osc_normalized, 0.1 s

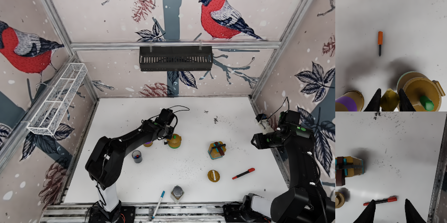R 265 -375 190, 41 8 -91, 17 -99 -1, 40. L 387 56 102, 52 -18 -84, -36 -93 -2, 25. Camera -119 49 883, 64 0 -77, -1 -100 -1

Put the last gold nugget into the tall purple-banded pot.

[0.000, 0.000, 0.000, 0.000, 0.000, 0.000, 0.12, -0.044, 0.130, 0.034, -0.003, -0.017, 0.173, 0.57]
